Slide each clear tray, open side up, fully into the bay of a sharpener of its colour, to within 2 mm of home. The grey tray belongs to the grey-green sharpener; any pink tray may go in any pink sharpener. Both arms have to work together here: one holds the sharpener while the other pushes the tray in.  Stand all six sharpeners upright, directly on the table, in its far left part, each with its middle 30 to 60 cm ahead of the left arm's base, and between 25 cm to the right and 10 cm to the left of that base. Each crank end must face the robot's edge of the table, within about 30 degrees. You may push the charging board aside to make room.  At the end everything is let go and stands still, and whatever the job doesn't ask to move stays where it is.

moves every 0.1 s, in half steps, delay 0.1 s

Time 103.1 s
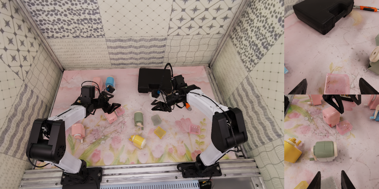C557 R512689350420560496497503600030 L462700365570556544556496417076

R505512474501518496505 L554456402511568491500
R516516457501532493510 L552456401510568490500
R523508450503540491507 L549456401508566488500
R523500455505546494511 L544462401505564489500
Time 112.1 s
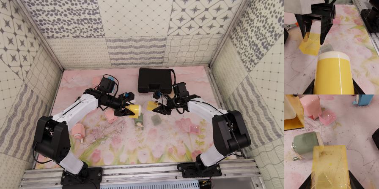C557 R516699355423562515521502598046 L489685343582556494496495400047

R480484481496494502490 L503466544507488493490
R481482482 L503466544507488493490
R488484489 L503468538508492491490
R494484492 L502468532508494491490
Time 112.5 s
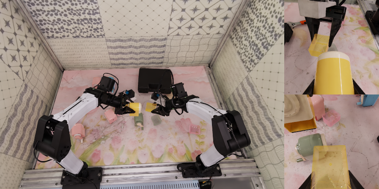C557 R513699353423563512518503598046 L490685346582557497502493400047

R497482494 L502468527508496491490
R497484494 L502466524508496491490
R497484494 L502466524510498490490
R497484494 L502466524511498491490
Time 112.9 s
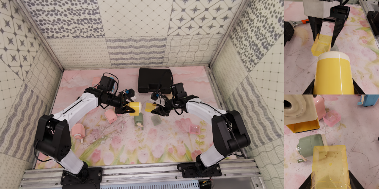C557 R513699353423563512519504598046 L489685347582557498503492400047

R497484494 L503470520508500491490
R497486497 L505478510505500494490
R497492500 L504488501
L503496497
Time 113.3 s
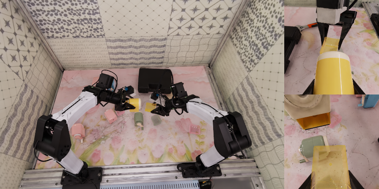C557 R513697352423562512518504598046 L489682351583555502505497400047

L501496496
L501498496
hold
hold
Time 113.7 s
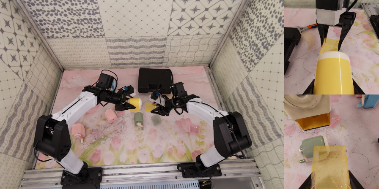C557 R513697352423562512518504598046 L490681350584554502504497400047

hold
R480490495500502503490
R459478489
R456470489
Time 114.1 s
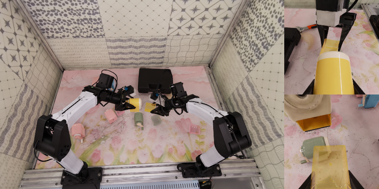C557 R511697351423562511518505598046 L490681350584554502504497400047

R466464498503506503490
R483464509506508503490
R492468512504508501490
R495472509504506501490
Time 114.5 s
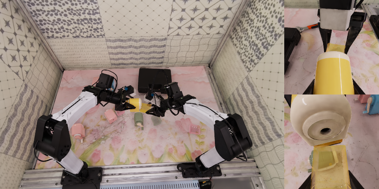C557 R505692349422561510517506598046 L490681350584554502504497400047

R495474506504504501490
R493484502
R492488500
R489490503
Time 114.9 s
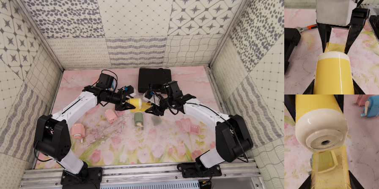C557 R504690349422561511519506598046 L490681350584554501504497400047

R487492505
R491494497
R495496487
R497498483506500500490
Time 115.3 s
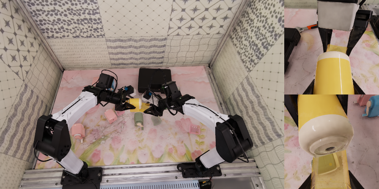C557 R503690348422562512519506598046 L490681350584554501504496400047

R498498482504496501490
R494500489503484503490
R490502493500474503490
R484500496500464503490
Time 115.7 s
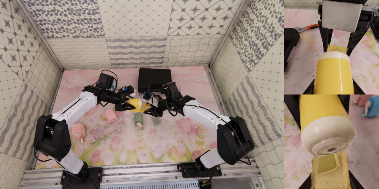C557 R503690347423563513519503598046 L490681350584554500503496400047

R483500498497458503490 L499502504
R482500499500464503490
R483500495502472504490
R486500495502480504490
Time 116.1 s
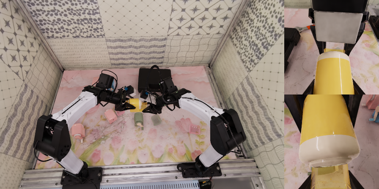C557 R500690349423564502504502600046 L490681350584554501504496400047

R484500496502486504490
R482498502499490504490
R479498502499490504490
R477498501500492503490
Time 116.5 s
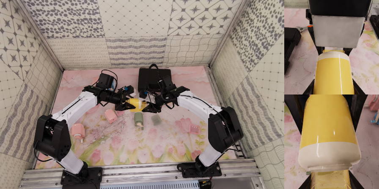C557 R499690350424565500501502600046 L490681351584554502504497400047

R482498499500492503490
R487498499500494503490 L501500496
R490498499499494504490 L501500496
R490498499500494506490
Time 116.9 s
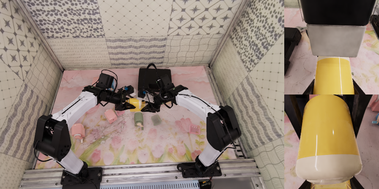C557 R498690350425566498500502600046 L490681351584554502504497400047

R490500499500494506490
R490498499500494506490
R490498499500496506490
R493498499
R494498500
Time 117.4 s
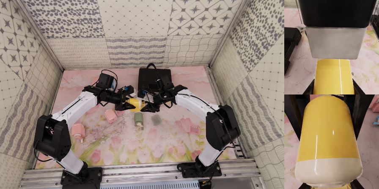C557 R497690350424565497499502600046 L490681351584554502504497400047

R496498499
R496498499
hold
hold
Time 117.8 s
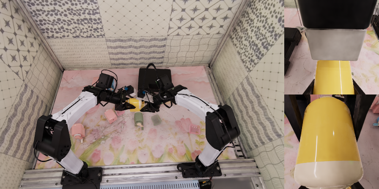C557 R497689350423564497498502600046 L490681351584554502504497400047

hold
hold
hold
R500502500500500500514
R499502499500500500506
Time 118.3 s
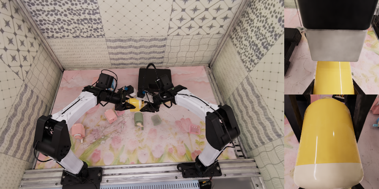C557 R496689350423564497497502600047 L490681351584554502504497400047

R504502498500500500514
R514510500498502493506 L500496503
R541514500497504494505 L502494504
R564516502497504494500 L502494504
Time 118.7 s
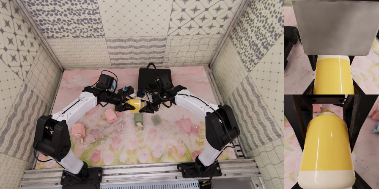C557 R495688350421561496495500600061 L489682350584555501504496400047

R579518500497504497500 L502494504
R585512500499504501500 L502494504
R562506492497502500481 L502494504
R539504487497500497481 L502494504
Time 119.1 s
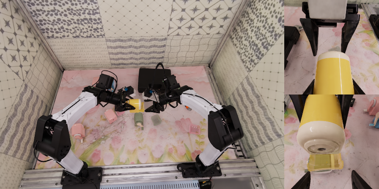C557 R504689352419558497497501600057 L489682350584555501504496400047

R517504485497498494470 L502494504
R507506487497500492480 L502494504
R493506487497502492489 L502494504
R477506487497502492500 L502494504
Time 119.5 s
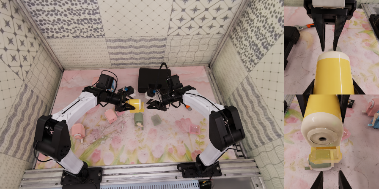C557 R506689351418557496496500600023 L490682350584555501504496400047

R464506491497504492500 L502496504
R459508497497506492500
R465510505497510489500
R471514514498512487500
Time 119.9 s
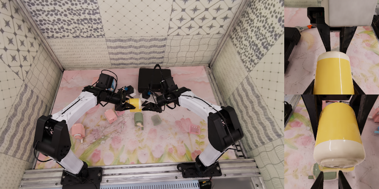C557 R498688348417555493492501600023 L489681350584555502505496400047

R476514516500510489500
R476512513498508490500 L504500498
R479510511500506492500 L510496495501504496490
R480506509501504493500 L511494494501506493490
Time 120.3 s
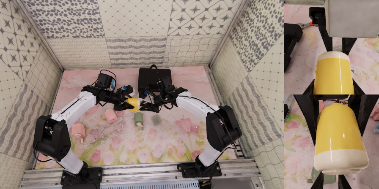C557 R496689349419558495496503600023 L488682351582556504507496400047

R503504508503502494500 L513494493501506493490
R526504511 L513492493501506493490
R548504510 L513494493501506493490
R563504509 L511494491498506493490
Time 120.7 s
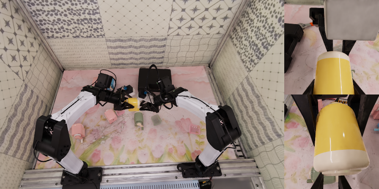C557 R496689349419558495496503600023 L488682352583556504507498400047

R565506504503502494500 L503500491496504496490
R561504497501502493500 L491510497494498503490
R556506490498500493508 L482518508496492510490
R549506489497500492508 L482520508496492510490
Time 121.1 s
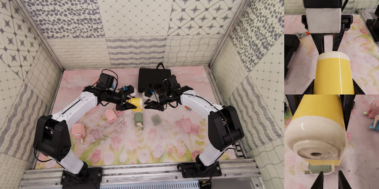C557 R503688351418557497496500600024 L492679349587550500501498400047

R546508489495502490505 L485520508496492510490
R541508489495502490500 L485518508496492510490
R539508487495502490500 L487516507497494509490
R538508489495502490500 L490512505499496507490
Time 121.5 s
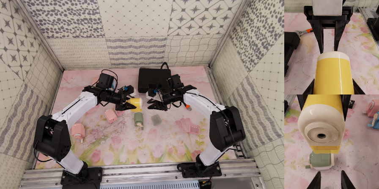C557 R507688351418557496495500600030 L491680350586552500502497400047

R539508490494502492500 L496508502
R535506489494504492500
R529504489494504492500
R522504488495502490500
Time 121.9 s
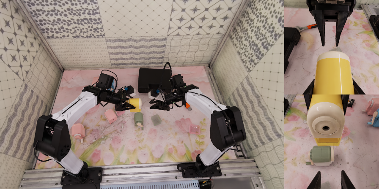C557 R510688352418557496495500600030 L490681350584554501504496400047

R519506488495502490500
R520506491495504490500
R520506491494504492500
R517506494497504492500
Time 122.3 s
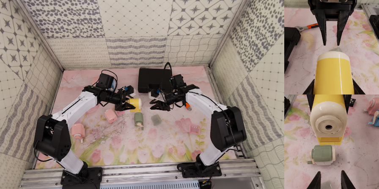C557 R511688351418557495495501600030 L490681350584554501504496400047

R514508497498504493500
R510508498498502493500
R506508500
R503508500
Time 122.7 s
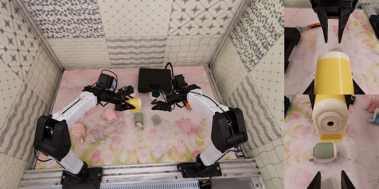C557 R512688350419559496496502600030 L490681350584554501504497400047

R500504503
hold
hold
hold
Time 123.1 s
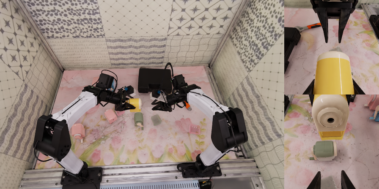C557 R513689350420560496496502600030 L490681350584554501504497400047

L490504513501488499490
L478510526501476499490
L472518548501462499490
L467512570504450498490
L470512587507444498490
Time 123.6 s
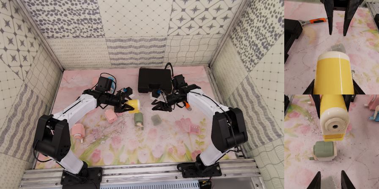C557 R513689350420560496496502600030 L487687352583555507513493401047

L472518594506440500490
L478506578507452498490
L476506581507450498490
L473512587507446498490
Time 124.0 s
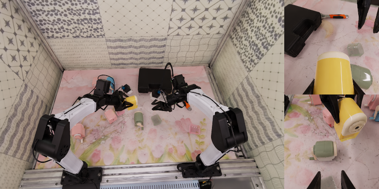C557 R513689350420560496496502600030 L484692361579556526535494407047

L473524593506442500490
L473530596506438500490
L475528597506438500490
L473520601508436500490
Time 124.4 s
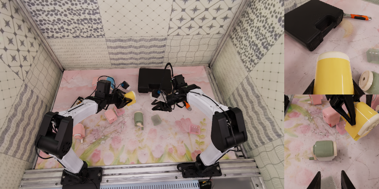C557 R513689350420560496496502600030 L480697371569557544556494418047

L475510605511434497490
L474502610514434497490
L468498613517432497490
L467492614517432497490
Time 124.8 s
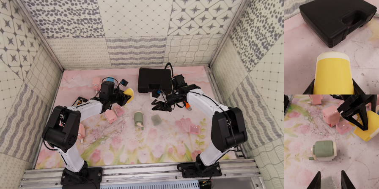C557 R513689350420560496496502600030 L477705382554560559576495436047

L465490613518430495490
L465492610518430495490
L464498603517432497490
L462502596516434498490
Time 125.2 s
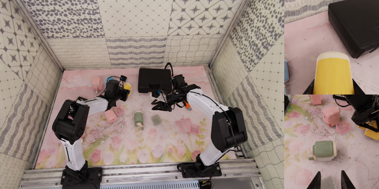C557 R513689350420560496496502600030 L473710394534560573591498459047

L462502585514438500490
L464502576513442498490
L467502565513450498490
L469504556511456500490
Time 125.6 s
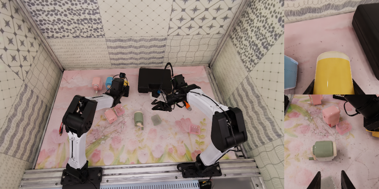C557 R513689350420560496496502600030 L470715405515559580598500482047

L474514536510466501490
L479526522508476500490
L483532509504482501490
L484540502503486503490
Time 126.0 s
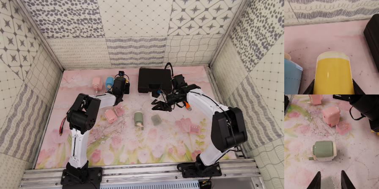C557 R513689350420560496496502600030 L468716410507555583600499493047

L482530505502486504490
L480522509502486504490
R498504496500512500500 L482522505499488504527
R497508494501522499500 L482522505499488504527
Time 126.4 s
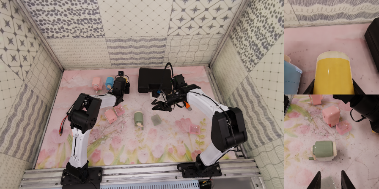C557 R513689350420560496497502600030 L468716411506552585600498494050

R505512489500538497511 L483522503499488504520
R510504490503550494511 L483518503499488504500
R514498500504558496512 L486506500499490504500
R516500509506562497507 L487498493499490504500
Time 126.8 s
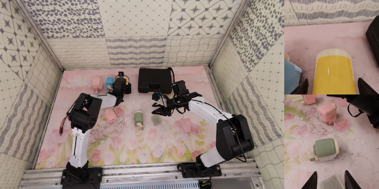C557 R513692347421561507511504599042 L468717411505553585600499495073

R517504514504564498510 L491466497500492503500
R520506514503564497507 L494436503503492500500
R517500516504552498500 L497428506506492500500
R519496518504552498507 L500392503511494497500
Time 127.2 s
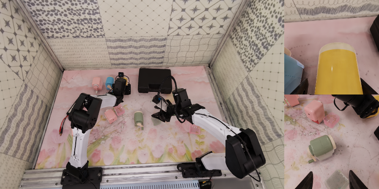C557 R515693345426563525535504594053 L466719410503556583600501496073

R520500516504552498506 L501372496511494497500
R520502511504548498500 L501378493510494498500
R523502511506548500507 L506402467507492498500
R523500513506548500507 L510432440503492500500
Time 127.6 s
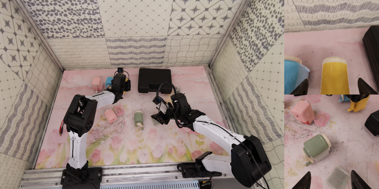C557 R515694344432564537550504586060 L467708410504555584600500496073

R524500509506548500500 L512458415499492501500
R522496512507540501500 L505472431497492503500
R524496512507540501507 L504474432500490503506
R524498512507542501507 L502476431503490500506
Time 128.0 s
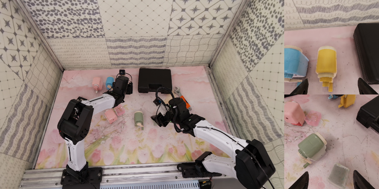C557 R517695344440565547564503577066 L471701400504555583600500495073

R524500506506546500500 L504478414503488500500
R522496509507538501500 L504472438506490500500
R527498509506540500506 L504468440507488498500
R531502508506542500506 L501474435506488500500
